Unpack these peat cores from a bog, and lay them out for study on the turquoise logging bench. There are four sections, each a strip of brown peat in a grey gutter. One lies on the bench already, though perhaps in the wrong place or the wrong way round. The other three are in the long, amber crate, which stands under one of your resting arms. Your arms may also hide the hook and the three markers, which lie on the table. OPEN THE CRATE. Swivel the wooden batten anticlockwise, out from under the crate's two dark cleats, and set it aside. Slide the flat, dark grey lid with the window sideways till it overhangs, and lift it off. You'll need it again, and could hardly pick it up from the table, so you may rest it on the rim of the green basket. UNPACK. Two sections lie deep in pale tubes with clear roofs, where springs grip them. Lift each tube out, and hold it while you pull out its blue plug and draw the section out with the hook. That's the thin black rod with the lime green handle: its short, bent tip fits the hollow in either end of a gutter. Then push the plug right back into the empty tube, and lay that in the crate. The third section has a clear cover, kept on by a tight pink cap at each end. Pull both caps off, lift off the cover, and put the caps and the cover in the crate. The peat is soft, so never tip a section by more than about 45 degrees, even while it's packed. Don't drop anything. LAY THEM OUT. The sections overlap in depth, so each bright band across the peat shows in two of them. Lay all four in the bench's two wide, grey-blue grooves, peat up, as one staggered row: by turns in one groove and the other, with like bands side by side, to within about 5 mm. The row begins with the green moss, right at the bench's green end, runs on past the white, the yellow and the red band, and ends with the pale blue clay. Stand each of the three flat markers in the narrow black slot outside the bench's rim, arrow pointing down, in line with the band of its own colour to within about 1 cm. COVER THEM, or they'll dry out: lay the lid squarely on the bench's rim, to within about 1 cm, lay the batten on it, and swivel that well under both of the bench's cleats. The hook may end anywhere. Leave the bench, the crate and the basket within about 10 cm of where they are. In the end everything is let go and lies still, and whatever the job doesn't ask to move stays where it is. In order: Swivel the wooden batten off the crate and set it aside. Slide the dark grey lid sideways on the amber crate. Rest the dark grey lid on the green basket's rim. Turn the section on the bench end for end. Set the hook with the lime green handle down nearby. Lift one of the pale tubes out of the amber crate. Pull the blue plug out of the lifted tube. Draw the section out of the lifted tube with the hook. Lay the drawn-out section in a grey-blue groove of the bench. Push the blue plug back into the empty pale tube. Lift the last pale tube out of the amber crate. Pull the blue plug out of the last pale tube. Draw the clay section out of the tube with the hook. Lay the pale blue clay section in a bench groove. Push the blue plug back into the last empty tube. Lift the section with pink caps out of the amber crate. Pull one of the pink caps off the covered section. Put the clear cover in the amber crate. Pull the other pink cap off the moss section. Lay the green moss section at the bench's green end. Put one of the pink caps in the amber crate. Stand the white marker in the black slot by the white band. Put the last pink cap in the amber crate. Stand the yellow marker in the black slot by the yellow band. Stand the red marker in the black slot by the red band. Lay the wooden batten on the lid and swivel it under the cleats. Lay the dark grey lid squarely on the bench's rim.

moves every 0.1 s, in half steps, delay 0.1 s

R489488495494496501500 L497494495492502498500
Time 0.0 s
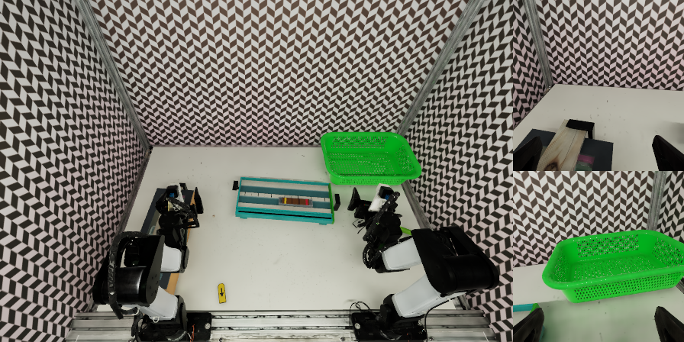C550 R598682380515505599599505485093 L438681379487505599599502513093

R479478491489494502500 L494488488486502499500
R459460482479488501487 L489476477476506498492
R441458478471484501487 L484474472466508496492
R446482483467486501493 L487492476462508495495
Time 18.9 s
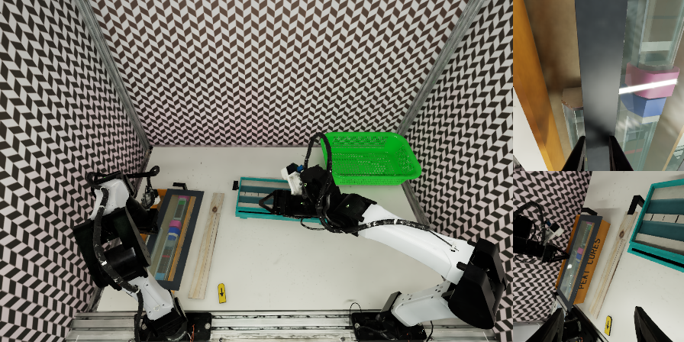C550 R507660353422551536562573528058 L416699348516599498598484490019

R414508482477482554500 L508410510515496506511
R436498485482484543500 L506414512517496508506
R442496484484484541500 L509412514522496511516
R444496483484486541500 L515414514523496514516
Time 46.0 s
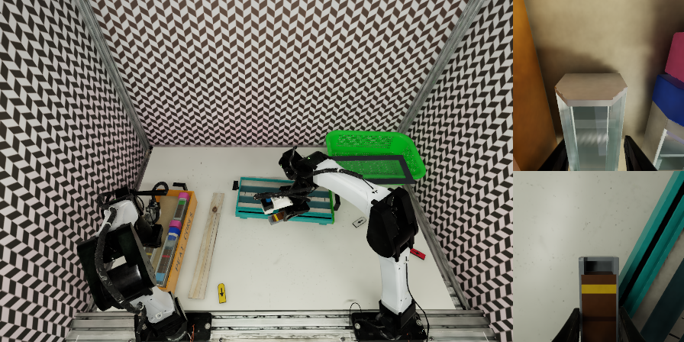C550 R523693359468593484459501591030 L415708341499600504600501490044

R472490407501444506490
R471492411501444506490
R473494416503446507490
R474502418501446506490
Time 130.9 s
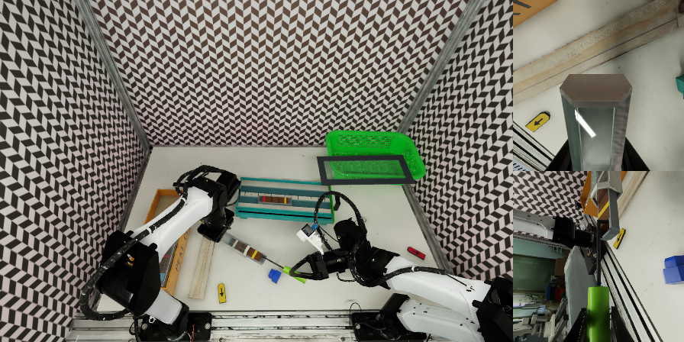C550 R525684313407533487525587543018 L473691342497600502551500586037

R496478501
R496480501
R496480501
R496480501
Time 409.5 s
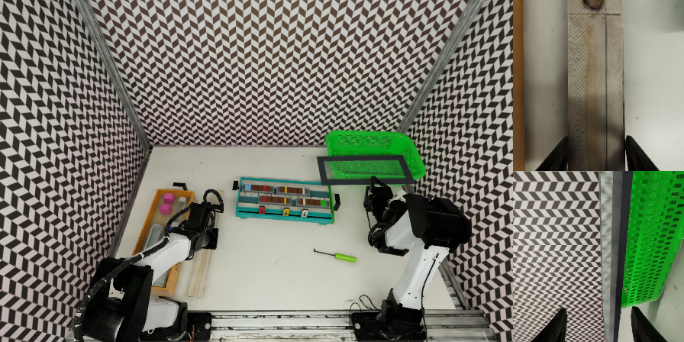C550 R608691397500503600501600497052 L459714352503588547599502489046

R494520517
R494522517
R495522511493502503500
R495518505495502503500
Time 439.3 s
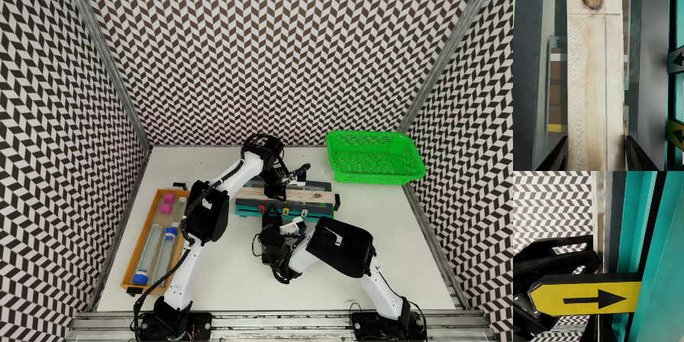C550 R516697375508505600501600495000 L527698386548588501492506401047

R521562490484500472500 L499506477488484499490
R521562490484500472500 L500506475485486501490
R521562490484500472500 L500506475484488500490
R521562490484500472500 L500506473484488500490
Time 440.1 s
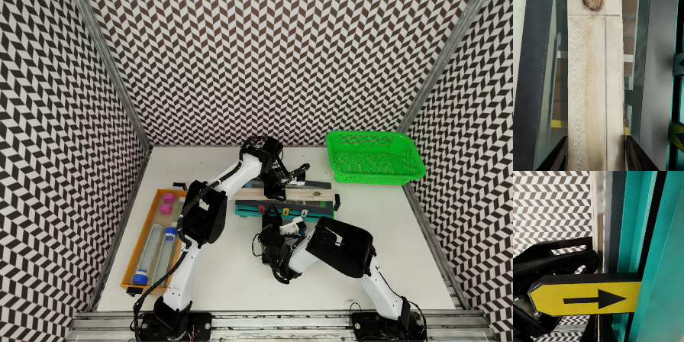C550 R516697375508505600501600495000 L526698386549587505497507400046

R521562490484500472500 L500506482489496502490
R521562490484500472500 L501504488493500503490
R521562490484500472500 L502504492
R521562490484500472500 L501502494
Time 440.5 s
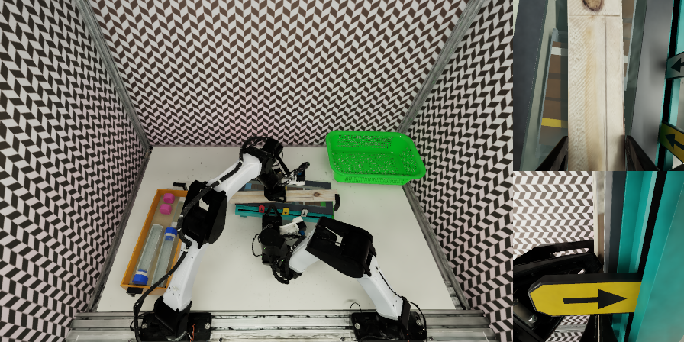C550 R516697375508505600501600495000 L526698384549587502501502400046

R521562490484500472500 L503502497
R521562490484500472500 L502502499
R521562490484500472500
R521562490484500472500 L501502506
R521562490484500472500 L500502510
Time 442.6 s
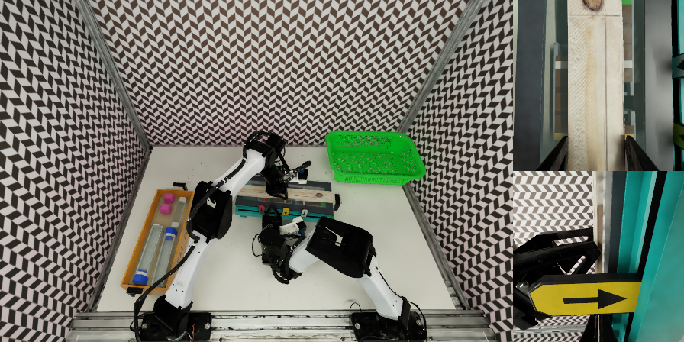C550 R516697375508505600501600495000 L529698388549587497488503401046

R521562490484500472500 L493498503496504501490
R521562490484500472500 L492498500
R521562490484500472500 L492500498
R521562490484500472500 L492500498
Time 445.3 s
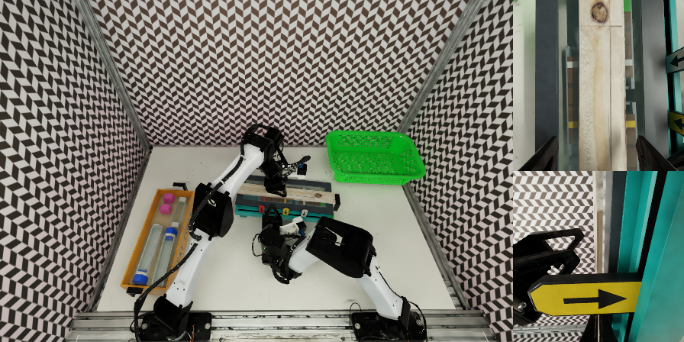C550 R516697375508505600501600495000 L528692390549587497486505401065

R506474499 L484474472491500504500
R505468495 L469474450488500506500
R505462489 L462440442
R505460489 L470416454
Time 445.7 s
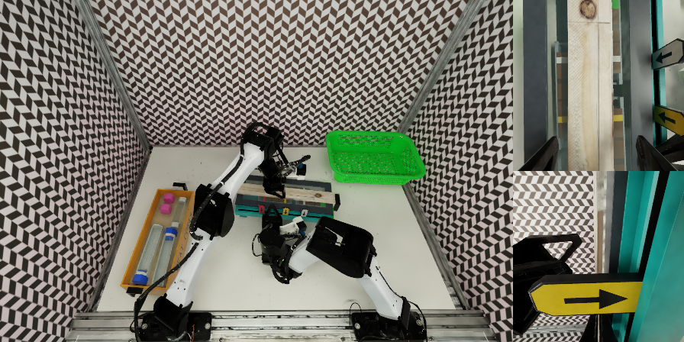C550 R516697375508506599503600494000 L524692383544589489486494401065

R506462483503502505500 L473392467514500491500
R505458477504504507500 L471400466512500491500
R503456470504504509500 L461414454507500496500
R502456472506504510500 L469432464505500495500
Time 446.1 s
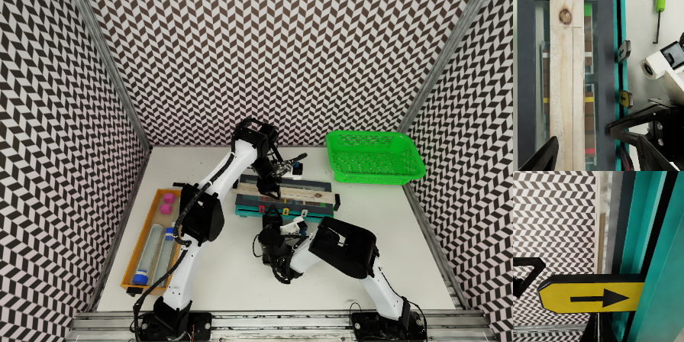C550 R517697374508507599505600493000 L520680378546588493486499401065

R503448460506504512500 L481448475505502495500
R503442451507506514500 L491466486
R503436445508506516500 L496478491
R503438460508506520500 L496480491
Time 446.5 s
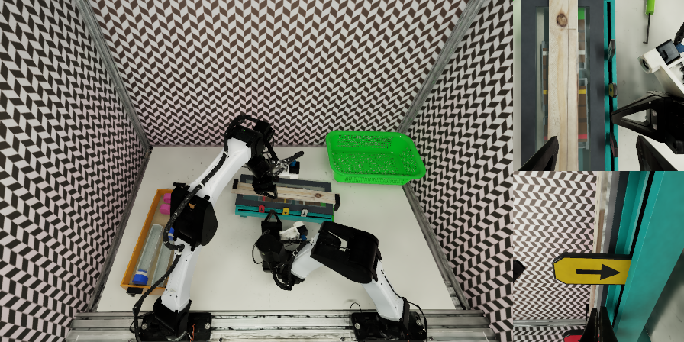C550 R516696369507508599509599491000 L517676376547588494486501401065

R510444467508508520500 L496478493
R512446474508510518500 L497478493
R509448471508508518500 L497478493
R507448471508506518500 L499478494
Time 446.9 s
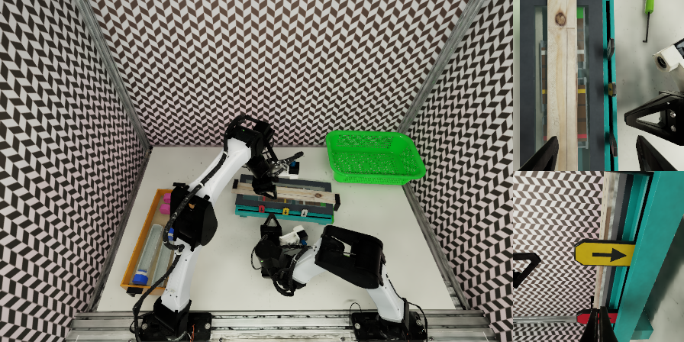C550 R515694364507507599509599492000 L517675375547588494486501401065

R508446473506506518500 L501484496
R510446476506506520500 L500492498
R508446475508506520500
R507450477508506520500
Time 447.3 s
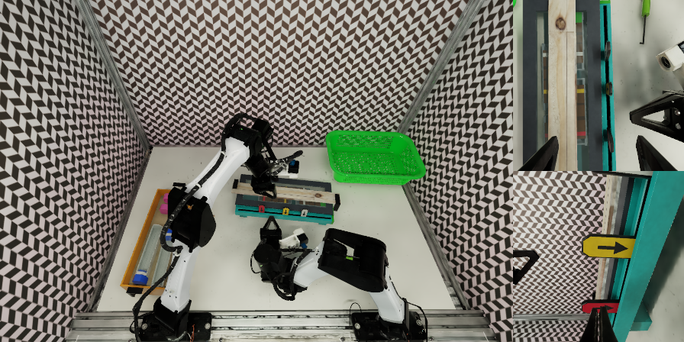C550 R515693361507507599509599492000 L517673374548588494485502401065

R508456481506506518500
R509456488506508518500
R511454490506508518500
R508454492508506520500
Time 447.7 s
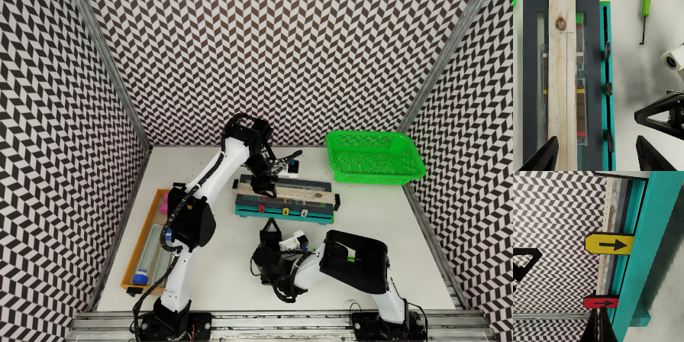C550 R515693359508508599509599492000 L517673374548588494485502401065

R506452491508506520500
R506452491508504520500
R506458493508504520500
R505472497505504515500
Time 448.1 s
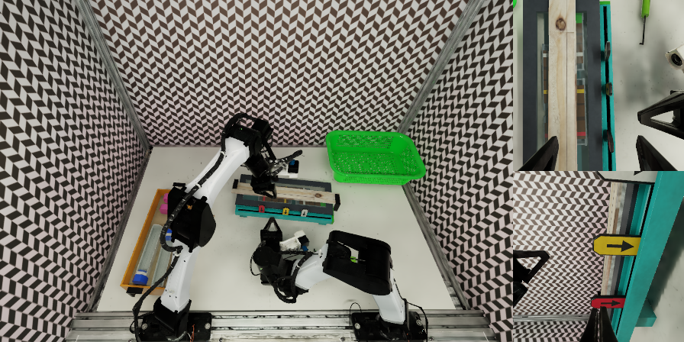C550 R515689359509506599505600493000 L517673374548588494485502401065

R504490499503502507500
hold
hold
hold
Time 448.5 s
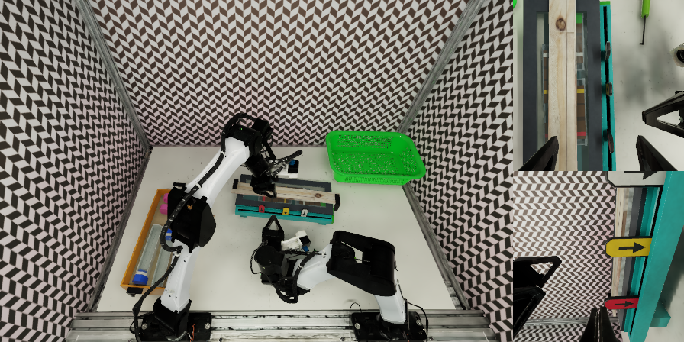C550 R516687358510505599500600495000 L517673374548588494485502401065

hold
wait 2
R498502501499500498540
R498502501499500498540
R498502500499500498540
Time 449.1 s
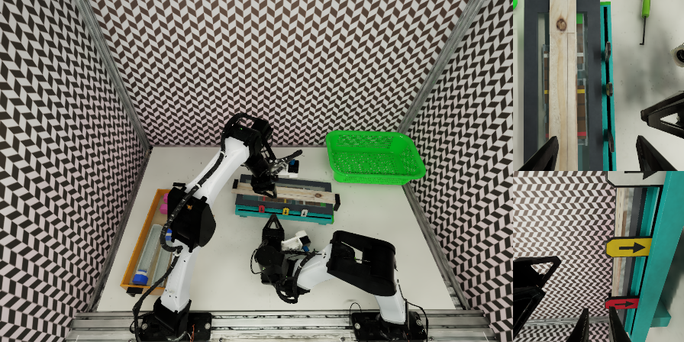C550 R516687358510505599500600495027 L517673375548587495485502401065

R498500501500500500517
R498500501500500500510
hold
hold
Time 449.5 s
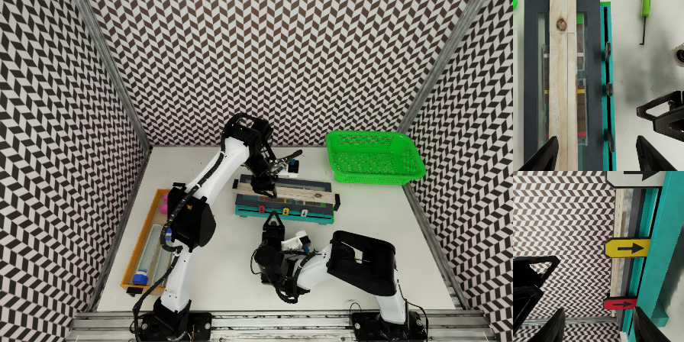C550 R516687358510505599501600495056 L517673375548587495485502401065

hold
hold
hold
hold
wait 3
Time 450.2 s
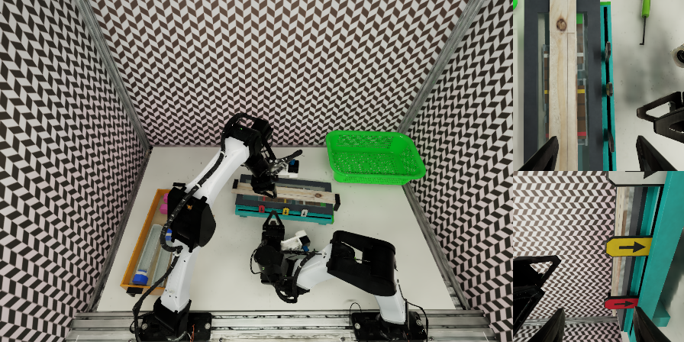C550 R516687358510505599500600495056 L517673375548587495485502401065

hold
hold
hold
hold
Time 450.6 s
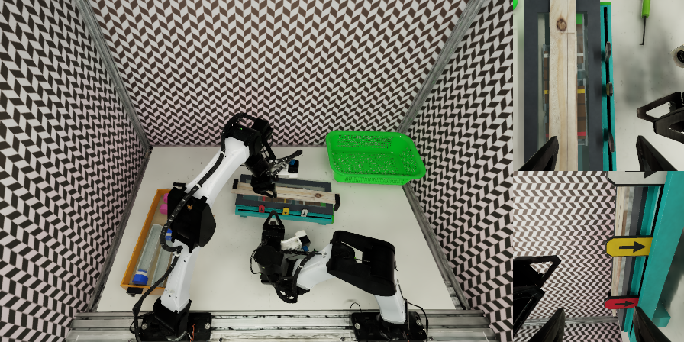C550 R516687358510505599500600495056 L517673375548587495485502401065

hold
hold
hold
hold
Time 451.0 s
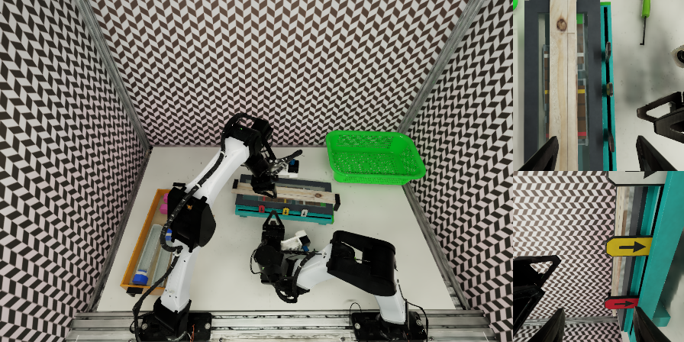C550 R516687358510505599500600495056 L517673375548587495485502401065

hold
hold
hold
hold
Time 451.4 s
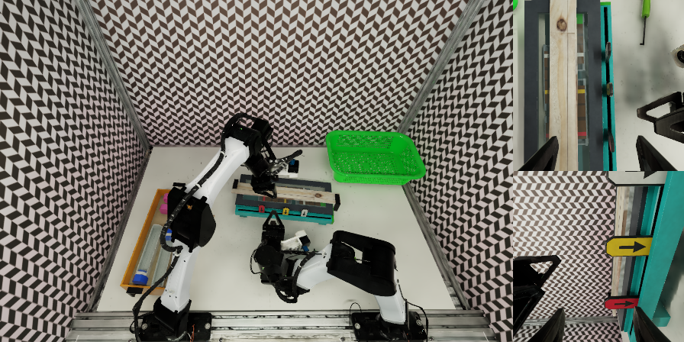C550 R516687358510505599500600495056 L517673375548587495485502401065

done
